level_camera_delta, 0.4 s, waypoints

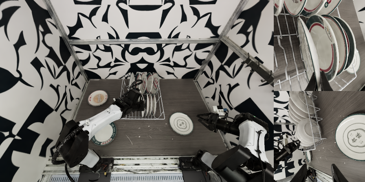R 385 593 269, -63 51 58, 49 84 -21, 41. L 46 644 384, 52 73 45, 86 -46 -24, 5. Camera 803, 1 78 63, 100 -1 0

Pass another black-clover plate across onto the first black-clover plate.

R466429524509501502501 L494398503513504505495
